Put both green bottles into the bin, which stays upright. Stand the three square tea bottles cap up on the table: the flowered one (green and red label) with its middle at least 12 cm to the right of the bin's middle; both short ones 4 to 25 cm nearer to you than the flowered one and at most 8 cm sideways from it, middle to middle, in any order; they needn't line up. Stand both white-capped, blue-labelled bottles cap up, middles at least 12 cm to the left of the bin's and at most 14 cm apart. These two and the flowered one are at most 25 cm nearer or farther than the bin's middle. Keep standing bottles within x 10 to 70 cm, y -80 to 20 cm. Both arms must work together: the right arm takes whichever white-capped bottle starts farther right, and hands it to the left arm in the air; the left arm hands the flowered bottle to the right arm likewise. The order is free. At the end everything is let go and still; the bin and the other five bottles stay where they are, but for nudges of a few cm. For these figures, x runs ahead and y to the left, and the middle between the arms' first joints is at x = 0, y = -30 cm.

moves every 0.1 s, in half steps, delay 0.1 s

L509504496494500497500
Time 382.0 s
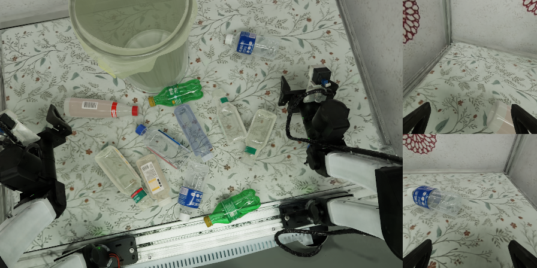C580 R571670322494533594600497508095 L393664294463531588590489541094

L518506491489498494500
L532508484482498488500
L540506481480496486500
L543510478475494483500
L541516475471492482500
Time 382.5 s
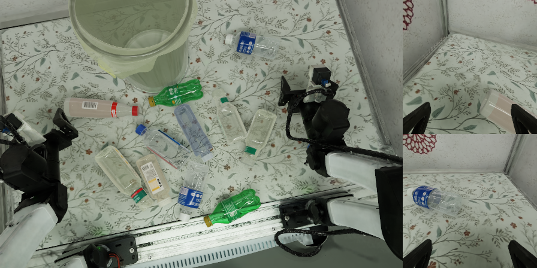C580 R571670322494533594600497508095 L399666292466540585590489541094

L540514473469492482500
L541514469469490482500
L541514465467490481500
L544514464465490481500
L542512459463488481500
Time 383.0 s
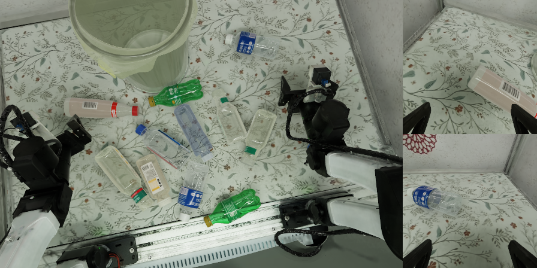C580 R571670322494533594600497508095 L410669286471560574588487545094

L545510456463488481500
L546510452461488480500
L549508448459486480500
L549506444457486480500
L552506441455486481500
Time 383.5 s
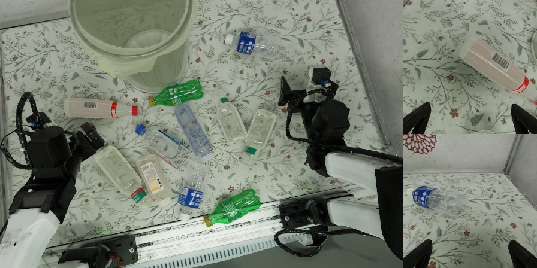C580 R571670322494533594600497508095 L419670281477577560586487550094

L553510435451484480500
L552514430446484482500
L536512442458486486500
L533508445462488487500
L530506449466490487500
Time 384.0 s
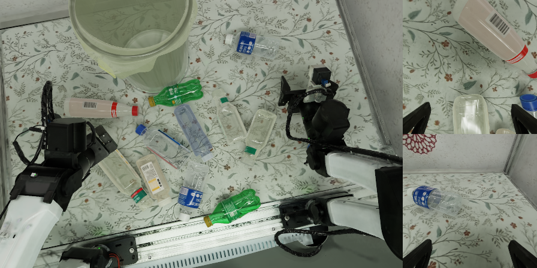C580 R571670322494533594600497508095 L429670273483591537581492558094

L535502456468492488500
L531500463472492488500
L520500469477494492500
L517498473481494494500
L517496475483494495500
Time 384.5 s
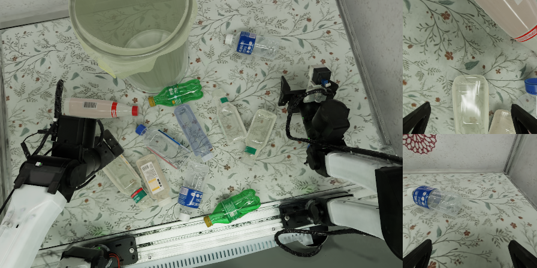C580 R571670322494533594600497508095 L434671268487597523579496562094

L519496477483496495500
L518496479483496495500
L519496477483496495500
L516496479485496495500
L512494482489496496500
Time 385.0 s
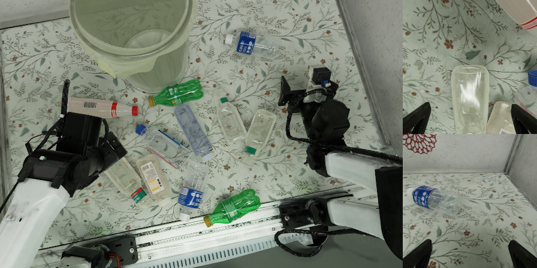C580 R571670322494533594600497508095 L437672265490598515577498563094

L507494487490498498500
L504494489492498499500
L503494493494498499500
L503494493494498499500
L503496494
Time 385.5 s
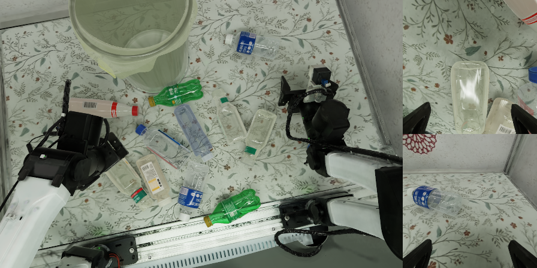C580 R571670322494533594600497508095 L438671264491599513577498564094

L501498494
L501500496
hold
hold
hold
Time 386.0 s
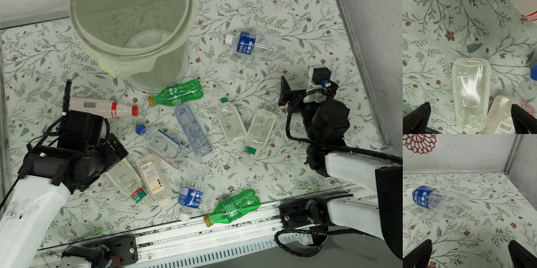C580 R571670322494533594600497508095 L438671263492599511576500565094

hold
L500514502
L500528502
L500548500
L499566496
L499572496
L500570502
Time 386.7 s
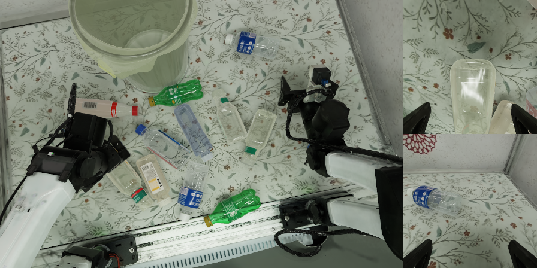C580 R571670322494533594600497508095 L438677263491599508576501565094

L500556508
L500548508506500501500
L500536508506500501500
L499530504
L496520501504498501492
